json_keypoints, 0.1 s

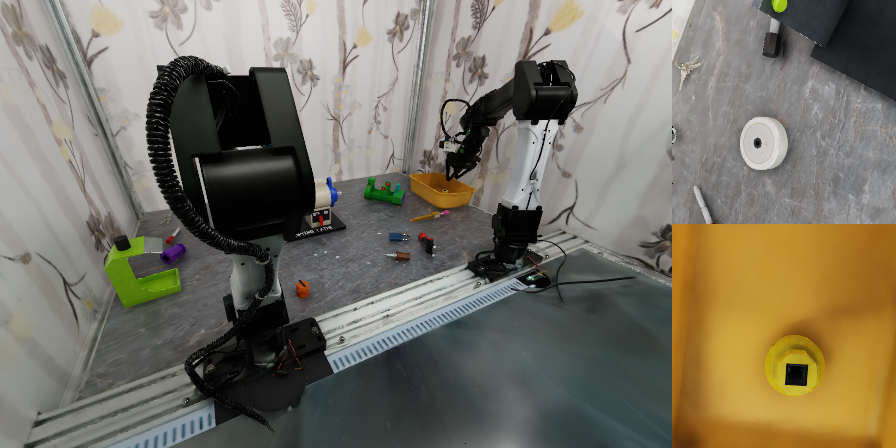R 355 -462 106, 34 -2 -94, -1 -100 1, 38. L 314 280 196, 70 -17 -69, -68 -44 -58, 23. Camera -328 326 430, 80 -37 -48, -42 -91 0
{"right": {"points": [313.9, -459.7, 219.1, 355.4, -432.5, 106.0, 354.6, -491.0, 106.8]}, "left": {"points": [229.6, 300.1, 279.3, 299.2, 270.3, 183.8, 328.3, 288.8, 208.7]}}

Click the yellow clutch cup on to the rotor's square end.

{"right": {"points": [310.2, -469.4, 210.1, 344.5, -442.0, 94.7, 340.6, -500.1, 94.4]}, "left": {"points": [229.7, 300.3, 279.5, 299.4, 270.4, 184.2, 328.3, 288.8, 208.9]}}
